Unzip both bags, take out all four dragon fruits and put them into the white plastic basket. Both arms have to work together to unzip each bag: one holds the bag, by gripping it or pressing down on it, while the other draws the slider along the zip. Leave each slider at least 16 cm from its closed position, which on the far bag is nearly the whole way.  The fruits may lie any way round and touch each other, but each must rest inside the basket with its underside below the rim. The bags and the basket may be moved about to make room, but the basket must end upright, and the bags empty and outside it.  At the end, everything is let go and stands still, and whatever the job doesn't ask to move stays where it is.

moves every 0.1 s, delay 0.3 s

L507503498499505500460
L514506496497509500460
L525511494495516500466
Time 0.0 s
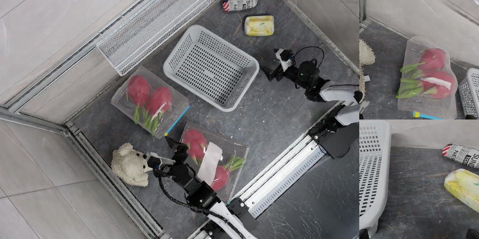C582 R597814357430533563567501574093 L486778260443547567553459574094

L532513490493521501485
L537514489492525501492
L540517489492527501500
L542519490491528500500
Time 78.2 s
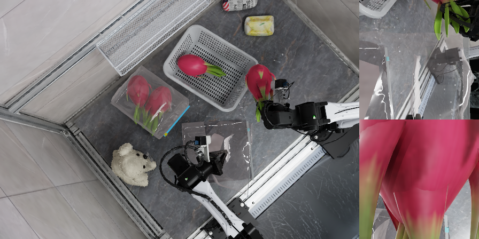C582 R580786302461580545591541504018 L547784257573543554557418488002

R492496498499499504500
R495498499
R498499500
hold
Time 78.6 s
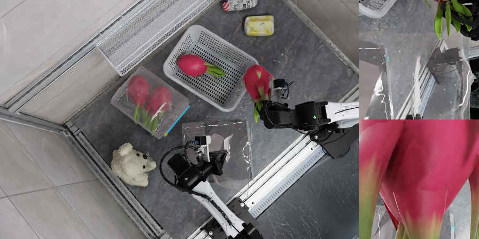C582 R578785301458580544589545505018 L547784257573543554557418488002

hold
hold
hold
R492503508497501501500 L509499500500502502504
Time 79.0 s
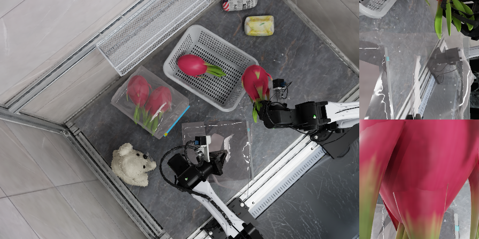C582 R576784301456579543588547505018 L547784257573543554557418488002

R483506515493502504500 L517498499500505504500
R477507519491503505500 L530502497500509507500
R473509516491502505500 L539507495499511509500
R474510509491500504500 L537512494498510509500
R475511507491500504500 L534516494499509510500
R476510509491500504500 L533519495500509512500
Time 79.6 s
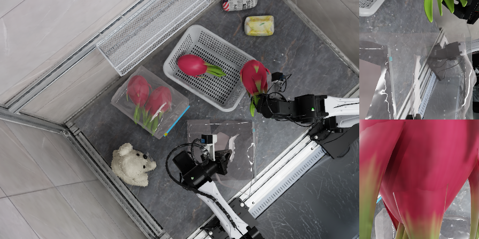C582 R573785307455579541586550498018 L553784257574545549559422482002

R476509509492500504500 L532519496500509512500
R477511509492500505500 L532520497501508512500
R477513508491501505500 L531522498502508512500
R479513508491501504500 L529524498502507512500
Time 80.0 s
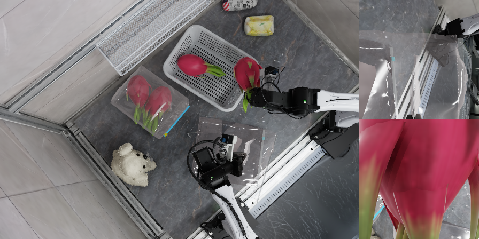C582 R568787311452581535584553491018 L567788254576553538564428473002

R479515508491501504500 L529524500503506513500
R480515508490502505500 L529525504505506513500
R481514507490502505500 L528524506505505513500
R482516506490502505500 L528524513506504512500
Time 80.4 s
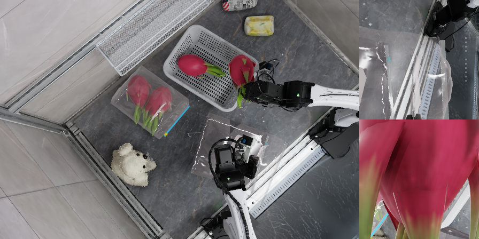C582 R563789316450581530582556486018 L579794250575560528566435462002

R484519505490502504500 L528523519508503512500
R485520505490502504500 L530524523509503512500
R487522505490503504500 L531523530510503512500
R490525505489503503500 L530521535510501512500
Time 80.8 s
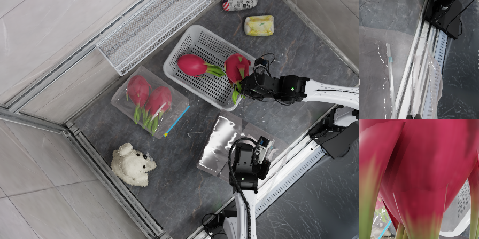C582 R559792319447581525579558479018 L590801249570568521568445452002

R491528504489503502500 L529518540511500512500
R493524501491502501500 L519506536511498508500
R494524501491502501500 L519499540513498506500
R495524501490502502500 L522498542513498507500
